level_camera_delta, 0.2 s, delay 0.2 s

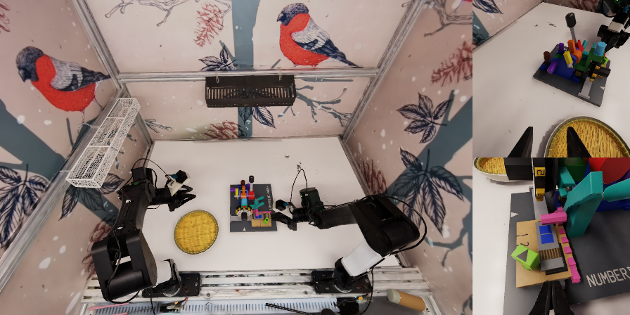R 151 849 363, -82 55 15, 17 0 98, 1. L -186 699 400, 76 52 39, 46 0 -89, 32. Camera 883, -1 77 64, 100 1 0

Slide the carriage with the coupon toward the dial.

R502502484499499500501 L500500500500500500499
